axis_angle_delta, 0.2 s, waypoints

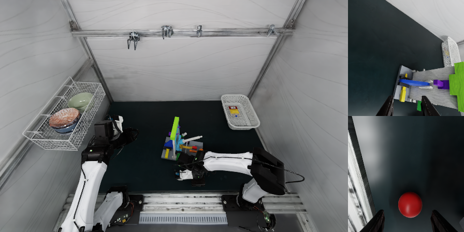R 108 -78 36, -1 -4 -100, 100 2 -1, 56. L 264 242 256, 72 -40 -57, 4 -79 61, 36. Camera -134 37 862, 65 1 -76, 0 -100 -1

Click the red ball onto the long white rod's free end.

right position: 0.3 0.6 -1.5; rotation: 0.79 -0.50 -0.37 1.6; gripper: 5.7
left position: 0.0 0.0 0.0; rotation: -0.43 -0.38 -0.82 0.1; gripper: 3.6
